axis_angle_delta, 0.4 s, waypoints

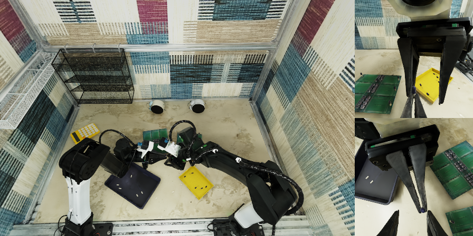R 261 -26 118, 19 68 -71, 94 -34 -8, 37. L 278 -4 112, -8 -100 -1, -100 8 2, 3. Camera -127 -61 884, 63 -1 -77, -3 -100 -1

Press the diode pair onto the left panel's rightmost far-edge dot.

right position: 1.4 0.6 2.0; rotation: 0.50 -0.87 0.04 5.8; gripper: 3.6
left position: 0.0 0.0 0.0; gripper: 0.0
